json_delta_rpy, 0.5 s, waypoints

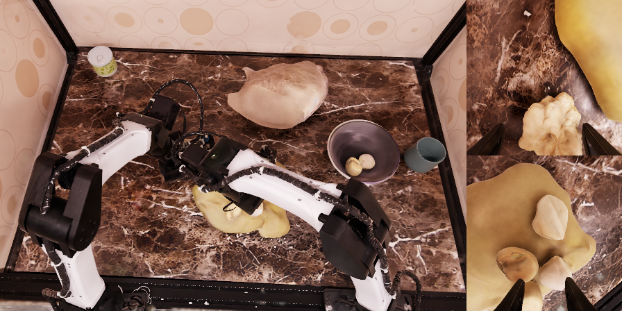R 245 -39 96, 11 -30 -95, -65 -75 16, 44. L 361 137 26, 7 -26 -96, -97 -23 -1, 80. Camera -2 8 866, 42 -1 -91, -1 -100 0

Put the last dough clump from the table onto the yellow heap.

{"right": {"position": {"x": 23.0, "y": -68.7, "z": 19.8}, "rotation": {"roll": 0.7, "pitch": 0.7, "yaw": -11.2}, "grip": 0.47}, "left": {"position": {"x": -6.7, "y": -3.0, "z": -8.6}, "rotation": {"roll": -0.3, "pitch": 0.6, "yaw": -0.6}, "grip": 0.86}}
